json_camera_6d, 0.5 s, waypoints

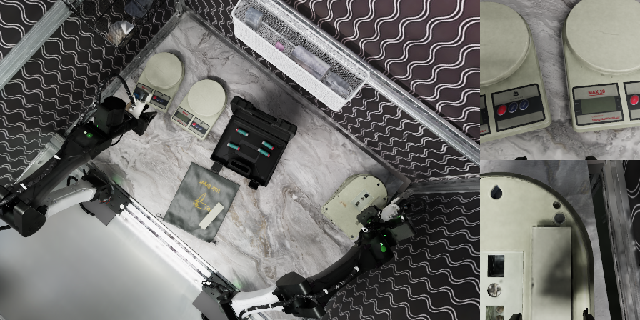R 459 181 970, 38 -24 89, 68 73 -10, 36. L -309 -167 973, 44 -45 78, 78 62 -8, 35. Camera 1096, 0 -13 -99
{"right": {"position": [0.459, 0.181, 0.970], "rotation": [0.629, -0.643, -0.436, 0.678, 0.729, -0.096], "gripper": 0.036}, "left": {"position": [-0.309, -0.167, 0.973], "rotation": [0.448, -0.640, -0.624, 0.778, 0.623, -0.081], "gripper": 0.035}}

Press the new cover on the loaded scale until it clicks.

{"right": {"position": [0.468, 0.173, 0.977], "rotation": [0.616, -0.645, -0.453, 0.684, 0.722, -0.098], "gripper": 0.018}, "left": {"position": [-0.309, -0.167, 0.973], "rotation": [0.448, -0.640, -0.624, 0.778, 0.623, -0.081], "gripper": 0.035}}
